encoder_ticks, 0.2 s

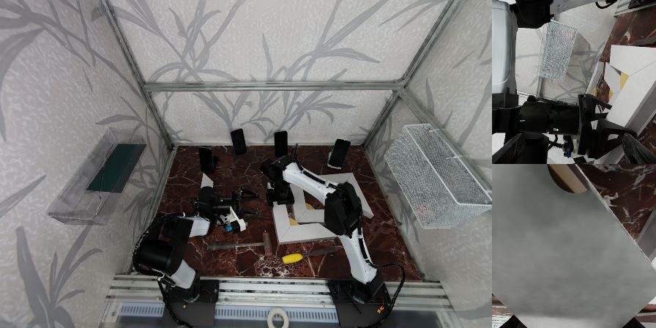R joints 38 131 114 -82 -7 31, 309 -38 75, -20 -1 -98, 10 -99 -1, 59. L joints -15 93 28 64 73 74, 260 65 191, 2 -100 -1, -30 0 -95, 91. Camera -89 80 892, 62 3 -79, 1 -100 -3
2482,3539,3347,1111,1967,2402,59,1876,3104,2365,2779,2873,2889,91

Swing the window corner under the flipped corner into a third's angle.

2480,3580,3368,1108,1957,2427,44,1873,3110,2364,2806,2882,2899,91
